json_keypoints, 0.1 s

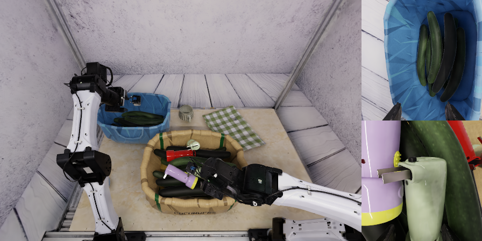R 176 -35 211, 51 31 -80, 83 -43 36, 46. L 487 301 292, 52 -26 -81, -83 9 -56, 43. Camera -70 61 803, 66 -1 -75, -3 -100 -1
{"right": {"points": [115.0, -72.2, 307.7, 149.3, -21.2, 199.5, 203.6, -49.2, 223.4]}, "left": {"points": [424.9, 331.6, 390.1, 461.2, 303.6, 274.8, 513.5, 297.9, 310.0]}}

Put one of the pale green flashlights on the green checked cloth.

{"right": {"points": [123.9, -67.9, 297.0, 158.3, -14.9, 189.9, 212.7, -42.4, 213.7]}, "left": {"points": [424.8, 331.7, 390.0, 461.2, 303.7, 274.7, 513.3, 298.1, 309.8]}}
